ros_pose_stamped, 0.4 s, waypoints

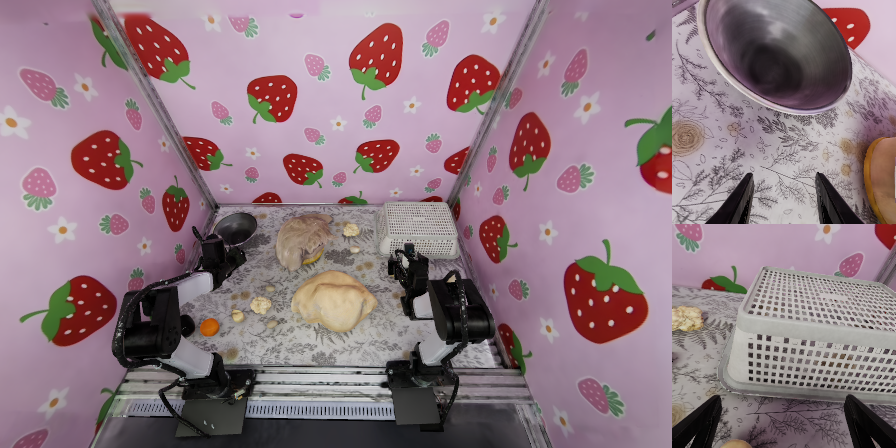R 369 -325 94, 95 -9 -30, -6 -99 13, 93. L 414 314 85, 75 1 -66, 34 -86 38, 46. Camera -133 -60 899, 64 -1 -77, -4 -100 -2
right_pose: {position: {x: 0.3694, y: -0.3251, z: 0.0937}, orientation: {x: 0.805, y: 0.015, z: 0.588, w: 0.070}}
right_gripper: {position: 0.0930}
left_pose: {position: {x: 0.4141, y: 0.3143, z: 0.0848}, orientation: {x: 0.878, y: 0.244, z: 0.399, w: 0.108}}
left_gripper: {position: 0.0461}

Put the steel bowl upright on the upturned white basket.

left_pose: {position: {x: 0.4333, y: 0.3303, z: 0.0949}, orientation: {x: 0.817, y: 0.479, z: 0.281, w: 0.154}}
left_gripper: {position: 0.0449}
